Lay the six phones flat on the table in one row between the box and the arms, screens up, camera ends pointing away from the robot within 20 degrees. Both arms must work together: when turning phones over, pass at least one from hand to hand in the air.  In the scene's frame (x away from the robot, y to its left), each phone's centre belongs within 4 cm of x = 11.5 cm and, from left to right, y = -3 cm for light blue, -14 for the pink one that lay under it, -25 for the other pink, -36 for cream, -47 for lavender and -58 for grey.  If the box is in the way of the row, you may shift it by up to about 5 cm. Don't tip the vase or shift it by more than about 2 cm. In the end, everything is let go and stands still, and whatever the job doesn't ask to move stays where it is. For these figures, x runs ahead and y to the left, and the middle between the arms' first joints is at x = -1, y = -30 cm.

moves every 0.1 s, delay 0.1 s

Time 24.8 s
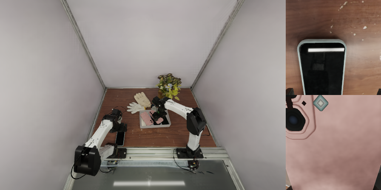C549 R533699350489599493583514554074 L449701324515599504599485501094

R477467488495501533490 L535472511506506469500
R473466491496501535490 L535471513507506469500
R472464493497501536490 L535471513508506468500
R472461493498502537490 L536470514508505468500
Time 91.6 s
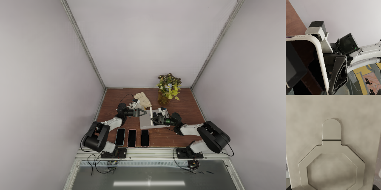C549 R515678339402510519516593534076 L504662345600501498500412453094

R500457495516495515490 L506497504502498499500
R500461496515496512490 L504496504502498499500
R500462496515496511490 L502496504503498499500
R501465496514496509490 L502495504503498499500
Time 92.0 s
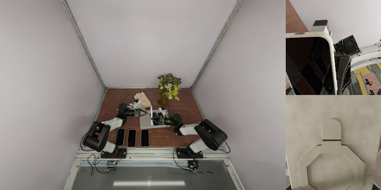C549 R515675339402503519510593537076 L506663345600502499501411454094

R501468496513496509490 L502495503503498499500
R500471497512497508490 L502495503503499499500
R500473498511498507490 L501496502
R499479500509499505490 L501496502
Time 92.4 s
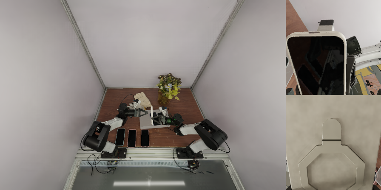C549 R515672338401498516505591541076 L506663346600502500501411454094

R499484501507500504490 L500498501
R500489501504501502490
R501494501
R501498501
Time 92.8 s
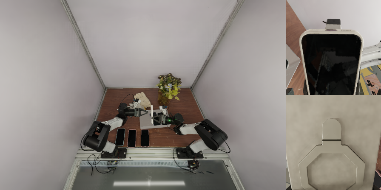C549 R515667338401493514501588547076 L506662346600501500501412452094

R500501501
R500504502
R500504502
R500504502
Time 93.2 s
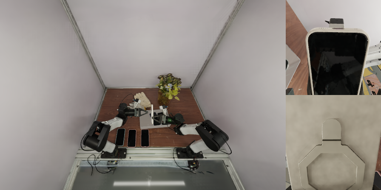C549 R515666337401492514500588548076 L506662346600501500501412452094

R500503502
R500502502
hold
hold
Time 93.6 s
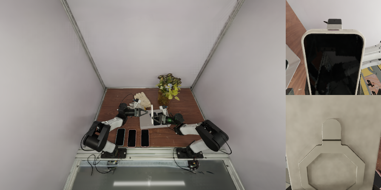C549 R515667338401494514501588547076 L506662346600501500501412452094

hold
hold
L506503498
L512506497500501499500
L516505497
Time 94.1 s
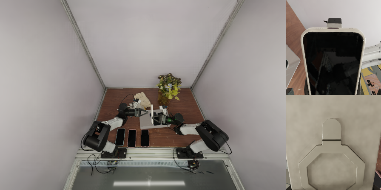C549 R515667338401494515501588547076 L507662346600501499500412452094

L516503499
L510499501
L508496502
L508497503
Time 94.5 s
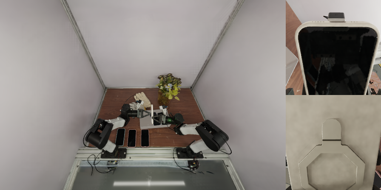C549 R515667338401494515501588547076 L512664344600501497499413451094

L507497503
L507498503
L507498503
L506498502
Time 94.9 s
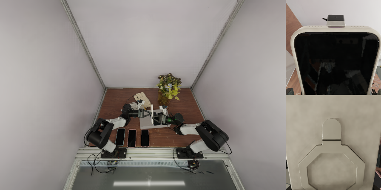C549 R515667338401494515501588547076 L514664345600500498499413451094

L507499501
L507499502
L505499502
L503499502
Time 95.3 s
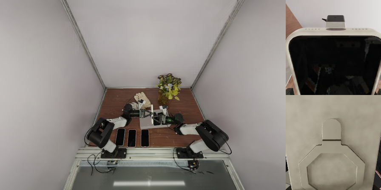C549 R515667338401494515501588547076 L516664345600500498499413451094

L501499502
hold
hold
hold
L501499501499500499462
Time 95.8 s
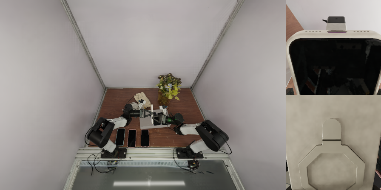C549 R515667338401494515501588547076 L516664345600500499500413451094

L500499500499500499462
L500499500500500499479
L500498500500500500481
L500498500500500500481
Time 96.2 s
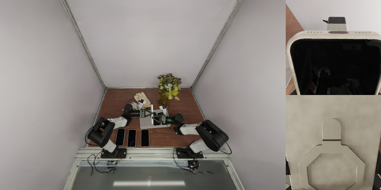C549 R515667338401494515502588547076 L516664345600500499500413452076

L500498500500500500481
R500500499501499501519
R500500499501499501519
R499500499500499500517
R499508499496500498500 L500498499
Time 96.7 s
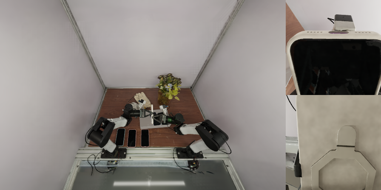C549 R515665338402491515499586551094 L516664345600500499500412452076

R499509499496499498500 L500498499
R500509500496500498500 L500498499
R506509499496500498500 L494498499
R512509497496500498500 L489498499
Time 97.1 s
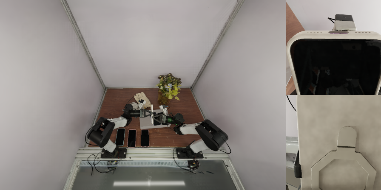C549 R515665338402491515499586551094 L517664345600501499500412453076

R524510496496500495500 L484499497505504500490
R534511492497500493500 L481501493509507501490
R538510491498500486500 L487504486514513502490
R536516490498499480500 L495506480518518503490
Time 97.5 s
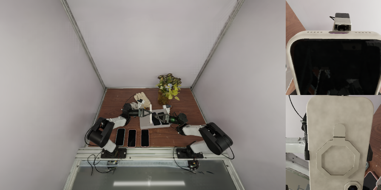C549 R523665339402493519504586551094 L513665346600502498500413451076

R533524490495499474500 L501506478521521504490
R531532491492499471500 L503507479523522504490
R533539491488499468500 L503510478523523504490
R537541488488500466500 L503514474521524505490
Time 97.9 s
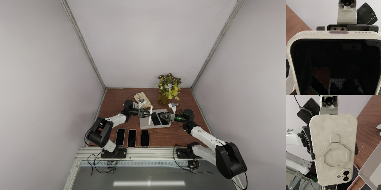C549 R533663340403510523521580556094 L514665344598508483495424435076

R541537484489500465500 L502519470519525505490
R544533480491500465500 L500524468516525506490
R545533478492500464500 L499526465515526507490
R544534476492500465500 L499522464515527506490
